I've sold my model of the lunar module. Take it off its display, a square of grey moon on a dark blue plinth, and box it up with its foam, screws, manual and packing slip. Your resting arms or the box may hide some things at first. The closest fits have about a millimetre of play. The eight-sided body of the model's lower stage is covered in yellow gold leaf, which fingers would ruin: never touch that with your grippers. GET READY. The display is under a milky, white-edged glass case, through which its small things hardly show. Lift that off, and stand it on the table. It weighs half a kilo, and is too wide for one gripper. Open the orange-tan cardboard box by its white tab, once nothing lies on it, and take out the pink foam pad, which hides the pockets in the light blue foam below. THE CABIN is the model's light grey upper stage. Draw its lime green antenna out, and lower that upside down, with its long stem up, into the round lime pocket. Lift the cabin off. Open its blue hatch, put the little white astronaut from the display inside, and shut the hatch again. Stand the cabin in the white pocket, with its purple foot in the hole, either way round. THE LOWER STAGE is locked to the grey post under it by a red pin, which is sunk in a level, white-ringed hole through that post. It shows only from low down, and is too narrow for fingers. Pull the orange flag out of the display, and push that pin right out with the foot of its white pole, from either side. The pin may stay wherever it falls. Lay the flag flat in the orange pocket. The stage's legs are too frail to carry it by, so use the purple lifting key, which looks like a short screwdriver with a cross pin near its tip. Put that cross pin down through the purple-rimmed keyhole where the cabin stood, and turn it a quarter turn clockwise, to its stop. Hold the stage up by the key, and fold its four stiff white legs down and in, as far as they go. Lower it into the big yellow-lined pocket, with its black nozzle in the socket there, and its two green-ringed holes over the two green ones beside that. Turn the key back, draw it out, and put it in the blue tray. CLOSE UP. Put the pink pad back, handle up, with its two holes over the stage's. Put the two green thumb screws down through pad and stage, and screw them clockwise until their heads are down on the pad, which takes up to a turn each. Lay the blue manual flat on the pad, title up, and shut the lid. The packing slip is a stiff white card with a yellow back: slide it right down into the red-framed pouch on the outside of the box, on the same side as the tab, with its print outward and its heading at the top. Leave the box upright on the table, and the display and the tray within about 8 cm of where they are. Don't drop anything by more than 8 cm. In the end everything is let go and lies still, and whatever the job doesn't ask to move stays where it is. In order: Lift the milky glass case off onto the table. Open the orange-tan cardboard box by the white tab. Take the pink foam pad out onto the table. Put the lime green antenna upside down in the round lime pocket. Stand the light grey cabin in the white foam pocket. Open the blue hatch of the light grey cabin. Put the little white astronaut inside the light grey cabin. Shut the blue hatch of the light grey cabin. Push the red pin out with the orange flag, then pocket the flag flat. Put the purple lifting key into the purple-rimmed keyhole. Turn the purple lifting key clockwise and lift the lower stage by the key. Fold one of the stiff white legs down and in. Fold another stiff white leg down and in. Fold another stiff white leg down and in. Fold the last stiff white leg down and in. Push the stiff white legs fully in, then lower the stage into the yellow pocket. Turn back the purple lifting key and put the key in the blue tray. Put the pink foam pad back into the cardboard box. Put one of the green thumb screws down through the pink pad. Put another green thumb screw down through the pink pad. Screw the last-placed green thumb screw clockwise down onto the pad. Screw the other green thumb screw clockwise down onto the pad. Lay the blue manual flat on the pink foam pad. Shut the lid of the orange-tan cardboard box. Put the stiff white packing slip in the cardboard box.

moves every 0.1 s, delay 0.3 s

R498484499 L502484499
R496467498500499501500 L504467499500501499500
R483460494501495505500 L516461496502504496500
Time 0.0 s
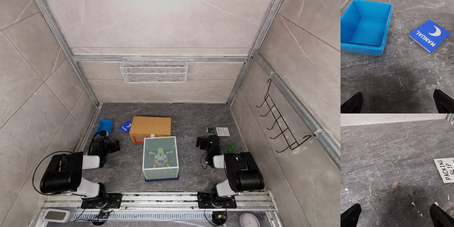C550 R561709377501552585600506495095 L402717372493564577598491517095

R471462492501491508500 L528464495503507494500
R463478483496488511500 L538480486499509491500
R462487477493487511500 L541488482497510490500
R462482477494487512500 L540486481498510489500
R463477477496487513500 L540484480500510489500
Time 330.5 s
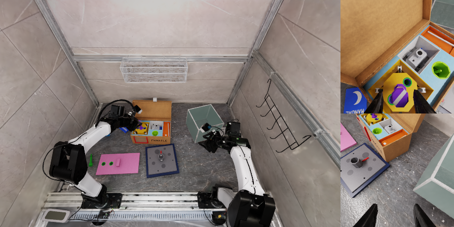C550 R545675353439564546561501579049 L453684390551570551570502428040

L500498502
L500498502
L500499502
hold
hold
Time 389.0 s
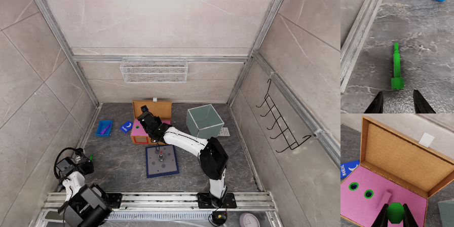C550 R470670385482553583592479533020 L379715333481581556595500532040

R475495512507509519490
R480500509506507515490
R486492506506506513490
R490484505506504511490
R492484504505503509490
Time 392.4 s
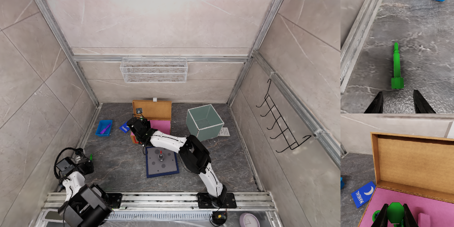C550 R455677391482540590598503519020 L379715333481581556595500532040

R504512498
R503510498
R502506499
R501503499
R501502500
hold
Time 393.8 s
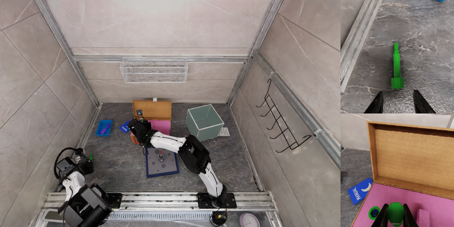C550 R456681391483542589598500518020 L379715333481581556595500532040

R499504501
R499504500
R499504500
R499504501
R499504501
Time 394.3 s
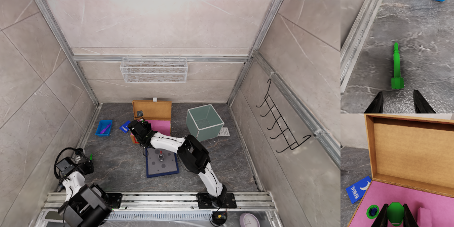C550 R456683390483542589598500518020 L379715333481581556595500532040

R499505501
R499506501
R499507501
R499509501
R498509500
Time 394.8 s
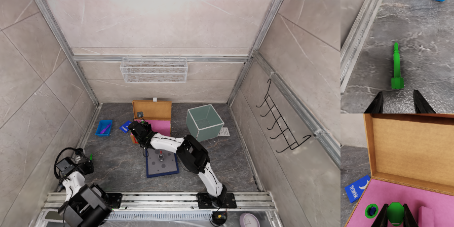C550 R456685390483542589598500518020 L379715333481581556595500532040

R498506500
R498505501
R498505501
R498506501
R499507500
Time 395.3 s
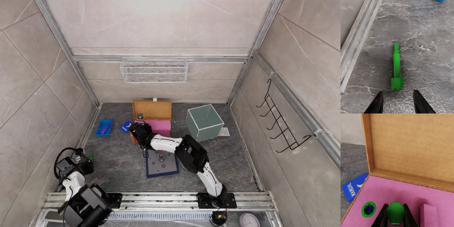C550 R456689390484543589598500518020 L379715333481581556595500532040

R499508500
R498506501
R498506501
R498506501
R498506500
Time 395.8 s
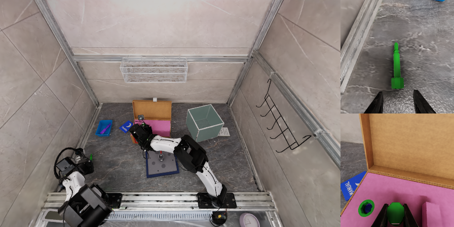C550 R456692390484542589598500518020 L379715333481581556595500532040

R498504500
R498504500
R498504500
R498504500
R498504500
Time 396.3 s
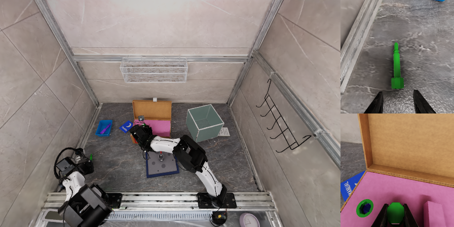C550 R456693391484542590598500518020 L379715333481581556595500532040

R498504500
R498504500
R500500500500500500490
hold
hold
hold
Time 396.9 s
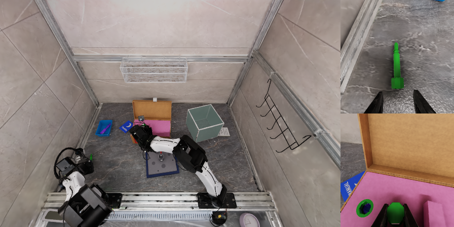C550 R456693391484541590598500517020 L379715333481581556595500532040

R500500500500500500517
R500500500500500500517
R500500500500500500515
R501497500
R501494500
R501494500
R501494500
R501494500
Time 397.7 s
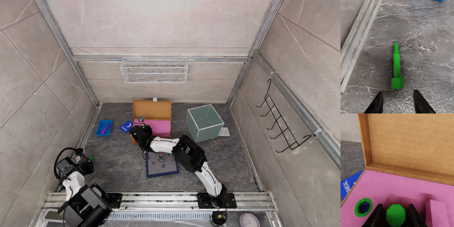C550 R456695391484542590598500517035 L379715333481581556595500532040

R501494500
R500494500
R501495500
R501495500
R501495500
R500495500
R500495500
R500495500
R500494500
R500495500
R500497500
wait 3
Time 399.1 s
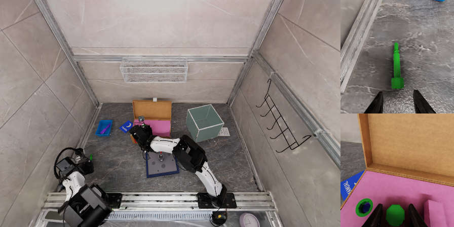C550 R456694390484541590598500518035 L379715333481581556595500532040

R501489500 L499506502
R502478499499499500500 L498512505
R513469496497496500500 L497517506500499500500
R522463493495492500500 L498522506
R519472494495493500500 L499516504
R526485492493491498514 L496511505501498502500
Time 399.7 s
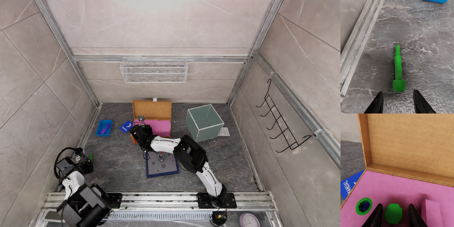C550 R457692390484543589598499518035 L378716334481580557595500532040

R527499488491488495514 L495509505501498502500
R534506483488485493508 L497514504
R537501483489484493500 L500512501
R536498483490483494500 L500508500
R536503481489482494500 L500504499
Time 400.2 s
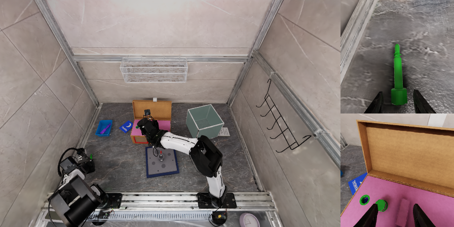C550 R468679387476547585597503526049 L377721336482581556595499532040

R524509484491485494500 L501505498
R524514483490484493500 L503506497
R527516482490483493500 L503506496
R534516480490481493500 L503506497
R528512484492484494500 L502504498
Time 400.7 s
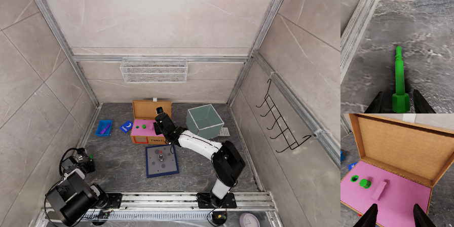C550 R485674382466556576592504539049 L376722337480580557594500533040

R525509483493483495500 L501502499
R525510480493482495500
R532512476493481495500
R526510481494484496500
R524508479496484497500
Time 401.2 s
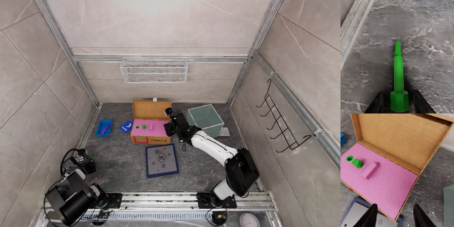C550 R498675378459564565586503552049 L377724336481581555594500534040

R525509478496484497500
R531510473495483497500
R524507479496486498500
R522508477497485499500
R524511475497485499500
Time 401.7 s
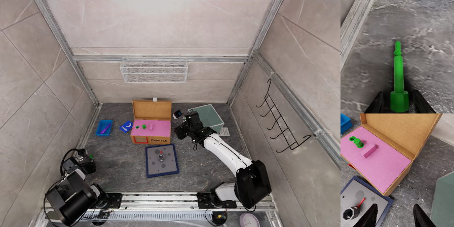C550 R513675372453567557578502562049 L377724336481581555594500534040

R530512472497485499500
R522509478497487499500
R520509477498487500500
R520511476498487501500
R523512476497488501500
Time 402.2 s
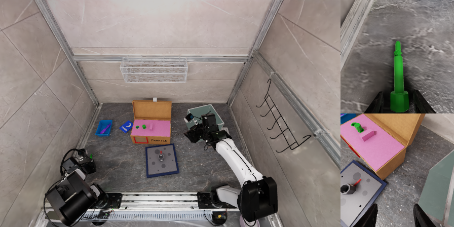C550 R528674366449568553573501568049 L377724336481581555594500534040

R519509478498488502500
R512509480498488503500
R508509481498490504500
R504508483498491504500
R499506487498492504500
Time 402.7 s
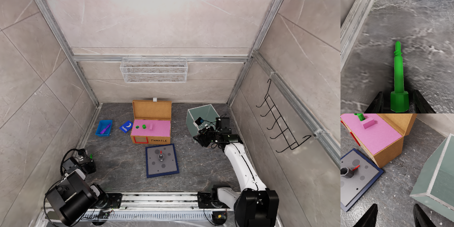C550 R540674360447568551568499573049 L377724336481581555594500534040

R498505489498493504500
R499506490498494504500
R501506490498494504500
R501506489498495504500
R501506489498495504500
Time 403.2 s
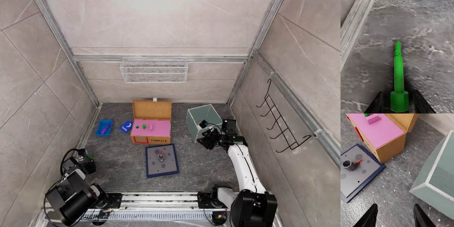C550 R544675357444567549565499576049 L377724336481581555594500534040

R499505490498495504500
R497505492498495504500
R495506493497495504500
R494505494497496504500
R494505494497496504500
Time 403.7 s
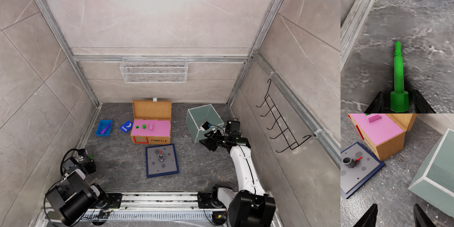C550 R547675355443566549564498577049 L377724336481581555594500534040

R494505495497497504500
R496505496497497504500
R497505498497498503500
R499503499
R499502500
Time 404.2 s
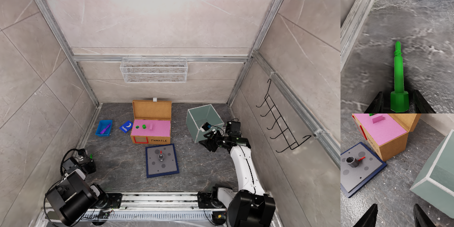C550 R546675354441565548562499579049 L377724336481581555594500534040

hold
hold
hold
L500500500500499500460
L500500500500499500460
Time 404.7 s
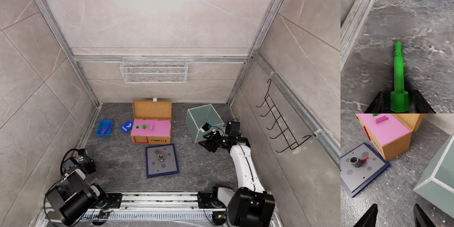C550 R546676353438564545561502580049 L377724336481581555594500534040

L500500500500500500481
L500501499500500500481
L500501499500500500481
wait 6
L500489501
L501477501
L505470505500499496490
L507467511499497491490
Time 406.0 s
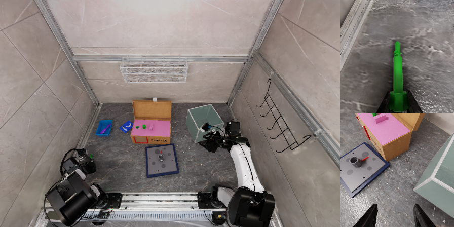C550 R546676353438565545561502580049 L377724336481581555594500534020

L519470516495494481490
L528473518492492473490
L536471522488487467490
L542470522485484463490
L548470524481481462490
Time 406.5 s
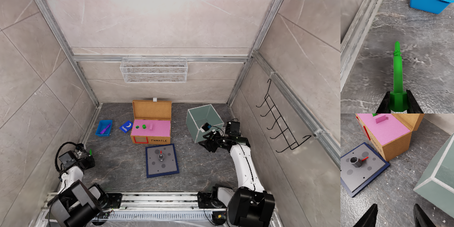C550 R546676353438565545561502580049 L380712341487582556594492533020

L550470524478479462490
L551469526475477463490
L552468526474476464490
L552465525474475466490
L552462523474475468490
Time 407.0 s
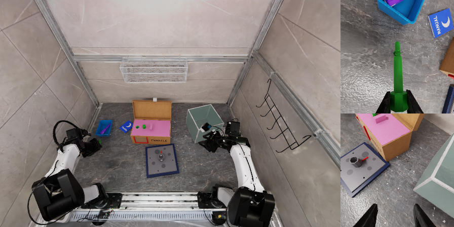C550 R546676353438564545561502580049 L396699355515589542579463548020

L552459521473474469490
L553458520472474469490
L554462520469475469490
L556465521467476469490
L554475521466478471490
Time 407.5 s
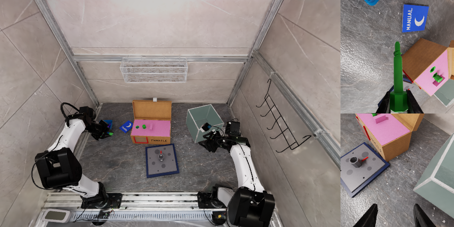C550 R546676353438564545561502580049 L414685371541587528548454575020

L552483519465480473490
L545492514467483477490
L540497512469486480490
L533499508474489484490
L529499507477491487490
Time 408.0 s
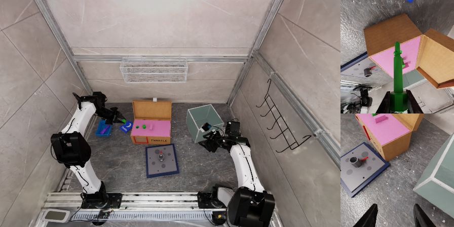C550 R546676353438565545561502579049 L433675386563576516514469594020

L522504502481493490490
L517508500485495492490
L511507496488497495490
L507505496491498496490
L505504496492499497490
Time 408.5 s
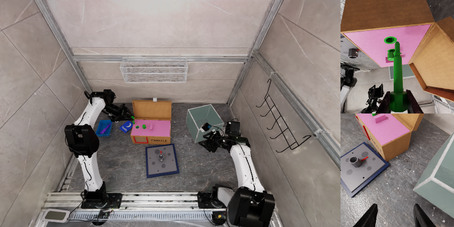C550 R546676353438565545561502579049 L444676392573568507500490600020

L505503496493499497490
L505503496494499497490
L505503495494500498490
L504503495495500498490
L503502496495500499490
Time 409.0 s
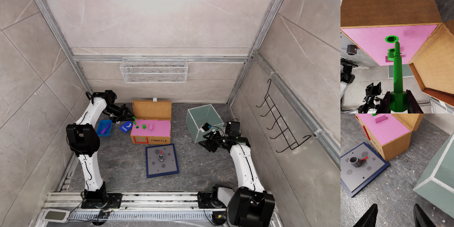C550 R546676353438565545561502579049 L445677392574566505498494600020

L501500497
L500498498
L500497500
L500497501
L500498501
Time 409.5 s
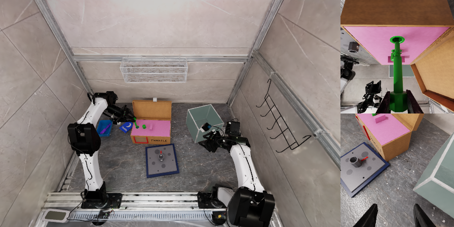C550 R546676353438565545561502579049 L446679390576565502498500600020

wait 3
L501501501
L501502501
L502503502
L502504503
L502505504
L502506504
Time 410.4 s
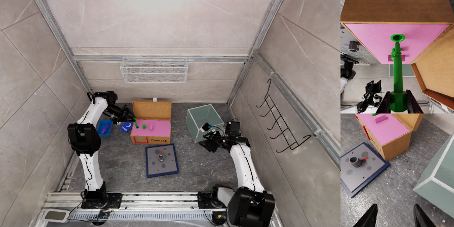C550 R546676353438565545561502579049 L446678390576565502498500600020

L501508504
L500509503
L500510502
L499512501
L499512500
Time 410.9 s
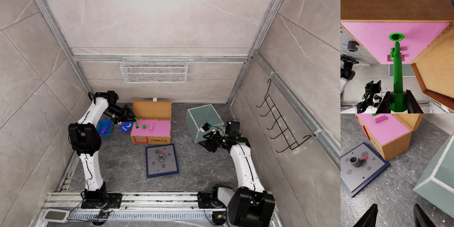C550 R546676353438565545561502579049 L447678391576565502498499600020

L499512500
L499512500
L499511500
L499508501
L499506501
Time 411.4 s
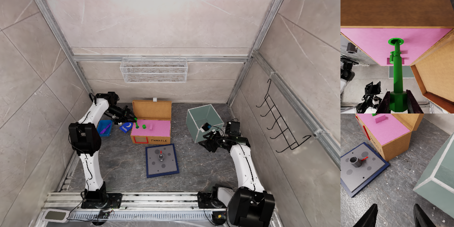C550 R546676353438565545561502579049 L447681391576565502498500600020

L499504501
L499504500
L499504500
L499504500
L499504500
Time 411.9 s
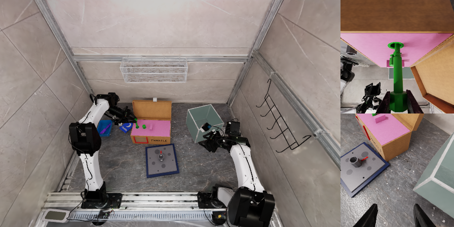C550 R546676353438565545561502579049 L447682391576565502498499600020

L499503500
hold
hold
hold
hold
L499502499
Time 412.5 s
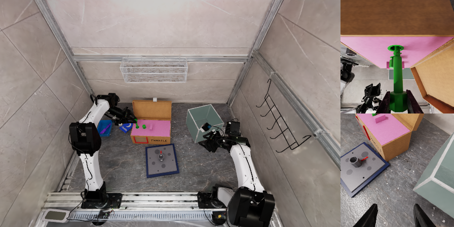C550 R546676353438565545561502579049 L447683391576565502498500600020

L499503499
L499504500
L500503501
L500503501
L499504501
L499504501
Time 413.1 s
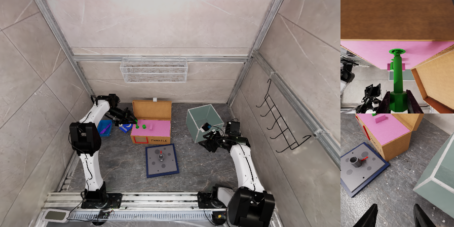C550 R546676353438565545561502579049 L447684391576565501498500600020

L499503501
L500504501
L500504501
L499504501
L499504501
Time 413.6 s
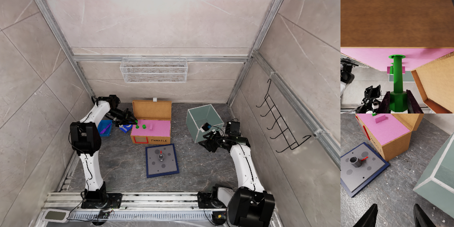C550 R546676353438565545561502579049 L447687391576565501498500600020

L499505501
L499506501
L499507501
L499508501
L499507501
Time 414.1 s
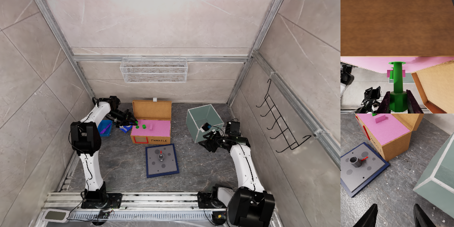C550 R546676353438565545561502579049 L447689391576565502498500600020

L500507501
L499507502
L499507502
L499508502
L499510501
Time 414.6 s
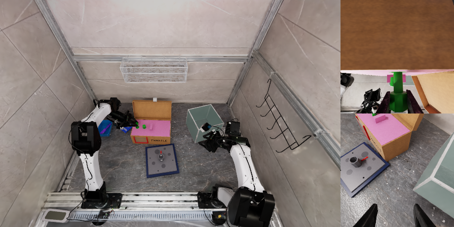C550 R546676353438565545561502579049 L447692391576565502498500600020

L499509501
L499510502
L499510502
L499511502
L499509502
